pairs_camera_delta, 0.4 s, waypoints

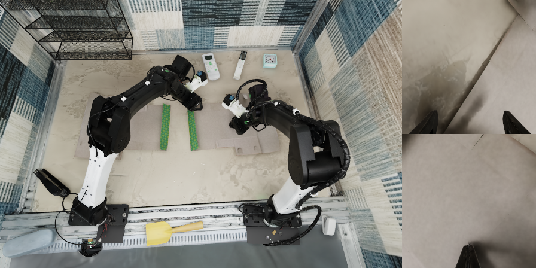R 127 -38 867, -47 16 87, 66 -58 47, 0. L -25 -128 889, 47 27 84, 62 57 -53, 66. Camera 807, 1 -37 -93

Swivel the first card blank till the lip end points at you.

R: position x=+8 y=+20 z=+12 rotation rx=-3.5 ry=+2.5 rz=-0.5 | L: position x=-7 y=+28 z=+1 rotation rx=-3.2 ry=-9.1 rz=-8.0 grip=-1
